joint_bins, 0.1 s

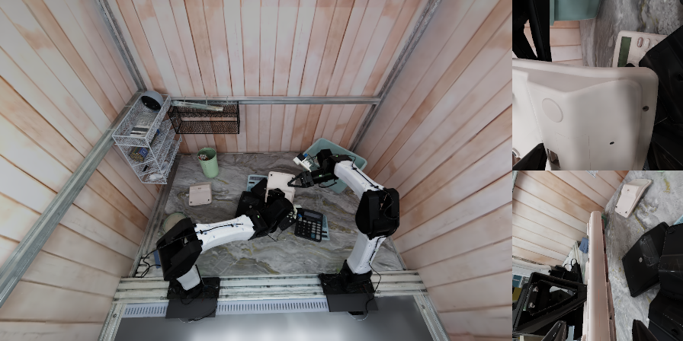R joints 8 109 90 -65 -71 -25, 348 -98 222, -9 94 -32, 55 -22 -81, 49. L joints -61 95 63 -6 -37 61, 301 -37 180, 83 -27 -49, -48 9 -87, 78. Camera -120 66 893, 63 -2 -78, -3 -100 0

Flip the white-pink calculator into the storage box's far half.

128 128 128 128 128 128 146 128 128 128 128 128 128 161
